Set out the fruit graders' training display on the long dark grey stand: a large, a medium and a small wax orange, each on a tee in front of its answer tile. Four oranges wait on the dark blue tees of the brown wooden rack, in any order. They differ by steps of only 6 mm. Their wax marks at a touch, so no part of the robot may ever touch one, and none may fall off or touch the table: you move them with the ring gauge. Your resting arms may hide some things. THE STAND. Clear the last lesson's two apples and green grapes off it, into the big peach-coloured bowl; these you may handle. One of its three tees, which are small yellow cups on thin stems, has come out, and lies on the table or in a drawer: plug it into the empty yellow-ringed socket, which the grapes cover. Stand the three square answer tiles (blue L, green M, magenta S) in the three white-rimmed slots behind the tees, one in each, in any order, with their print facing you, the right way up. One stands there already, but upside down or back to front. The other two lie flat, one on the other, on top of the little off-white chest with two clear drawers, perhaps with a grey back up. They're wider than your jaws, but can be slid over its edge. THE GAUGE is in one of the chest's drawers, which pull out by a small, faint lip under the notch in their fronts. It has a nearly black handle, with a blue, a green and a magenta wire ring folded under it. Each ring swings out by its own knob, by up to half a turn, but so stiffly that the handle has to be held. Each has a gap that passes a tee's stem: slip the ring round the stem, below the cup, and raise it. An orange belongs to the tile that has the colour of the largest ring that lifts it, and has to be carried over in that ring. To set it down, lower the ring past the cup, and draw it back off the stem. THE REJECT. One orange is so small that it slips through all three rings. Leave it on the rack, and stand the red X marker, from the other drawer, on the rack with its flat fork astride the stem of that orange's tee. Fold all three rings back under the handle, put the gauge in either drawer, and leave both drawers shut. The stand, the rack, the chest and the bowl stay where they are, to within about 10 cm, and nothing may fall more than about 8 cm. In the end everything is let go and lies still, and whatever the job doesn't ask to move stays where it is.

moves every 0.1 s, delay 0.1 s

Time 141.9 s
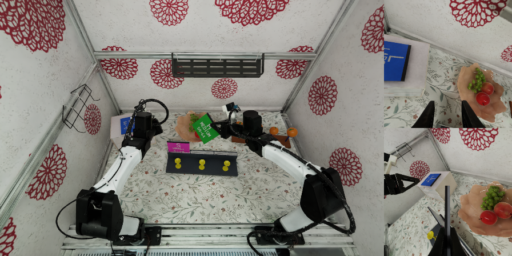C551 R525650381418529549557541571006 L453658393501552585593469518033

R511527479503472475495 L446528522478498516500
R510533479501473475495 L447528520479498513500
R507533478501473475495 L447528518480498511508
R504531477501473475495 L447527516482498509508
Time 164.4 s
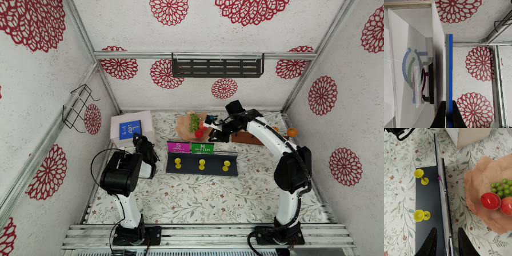C551 R523673378433573510521506598026 L426680391444503583500400503006

R484461517498540514500 L526462489505509496495
R484457517498542520500 L539462487506513494495
R485457517498544524500 L546463485507516493495
R486455516497543528500 L554465485509519493495
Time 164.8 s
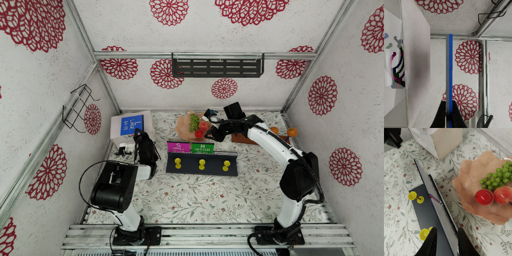C551 R519668379433568528552517584026 L434668388451500587497400498006

R487451516497542532500 L558467485510520492495
R490447514497540536505 L561470486510521492495
R492445511497538540505 L562471487511522491495
R495443507497535543508 L562472487512522490495
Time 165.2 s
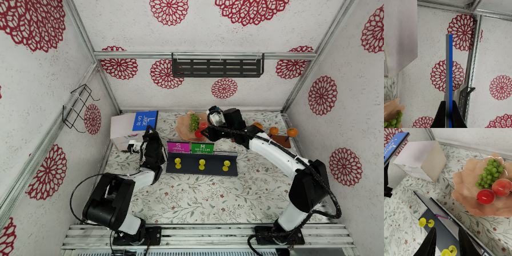C551 R516662380433556548573539556029 L452659385470495595489401491006

R497441504497532546506 L562472488513522490495
R500442500497528546508 L563469489514523489495
R502443497498525545506 L564466490516523488495
R503448495499521541507 L562468492515522488495
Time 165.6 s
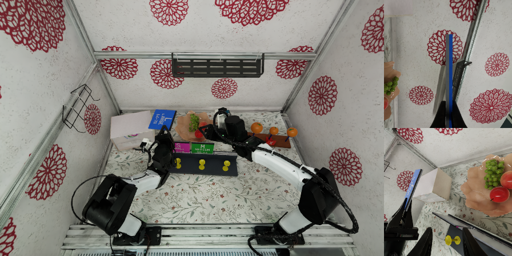C551 R514655378432539562566569530039 L471656383491491599480403489006

R504452494500517537505 L560470493515521488495
R504459496502513530500 L552472492514518488495
R504464498503511524500 L544473493513516489495
R501468502505508517500 L532476493511512490495
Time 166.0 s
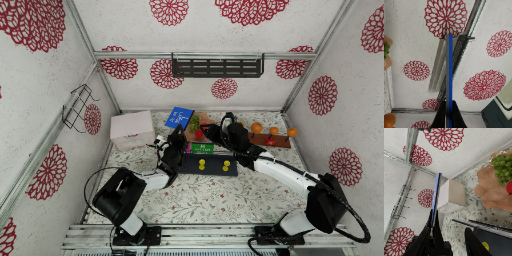C551 R514650375433524570548586516044 L489654383510485598471405488006

R498472505506506512500 L524477494510509491495
R496474508506505509500 L514478494509506492495
R494478510506505507500 L509479494508504493495
R492480512506504506500 L506479493507503494495
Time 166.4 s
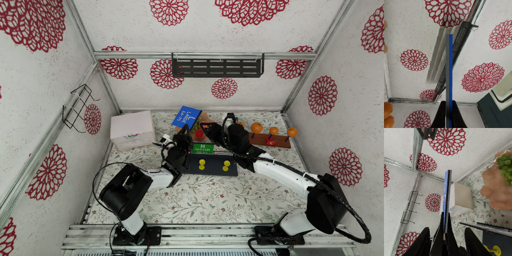C551 R514648375433520572541590514044 L496654383516481597467406487006

R491480512507504505500 L505479494507503494495
R494478510507504505500 L505480494507503495495
R496476507507504505500 L505480494507502495495
R498475505507503505500 L504482494506502495495
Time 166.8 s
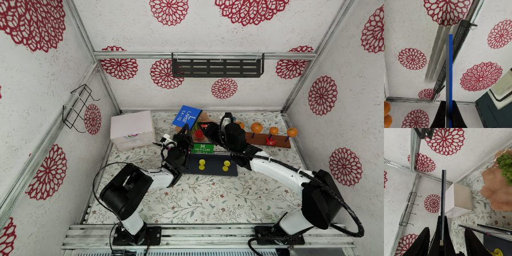C551 R512649378433520572541590513044 L496652382517479596466407486006

R498476505507503505500 L503487496504501496495
R498477505507503505500 L500493498
R498477504507503505500 L499497499
R499480504506503504500
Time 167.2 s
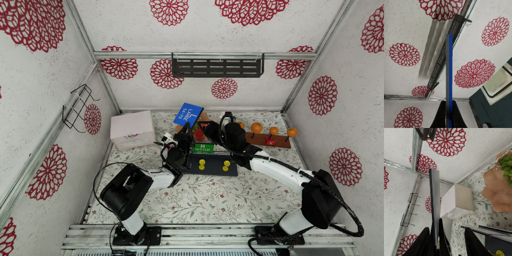C551 R512647378434518573540590514044 L497648381517474595462409482006

R499487502504502503500
R500494502502502501500
hold
hold
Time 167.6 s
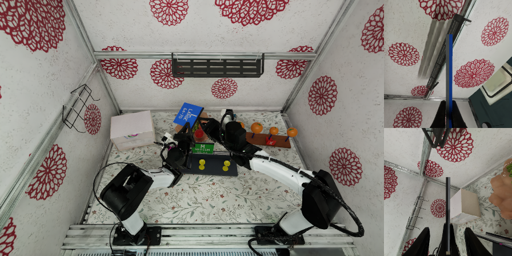C551 R511643379435512575538591518044 L497648381517474595462409482006

hold
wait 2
R498502502
R497502504
R493503509
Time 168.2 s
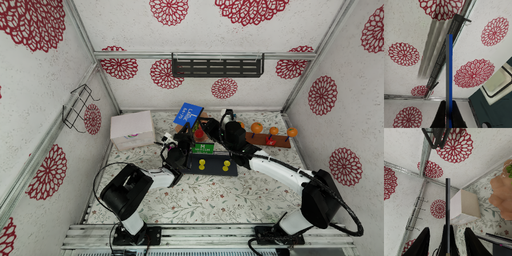C551 R511643379435512575538591518044 L497648381517474595462409482006

R491503511
R491503510499499498500
R493503509
R494503507
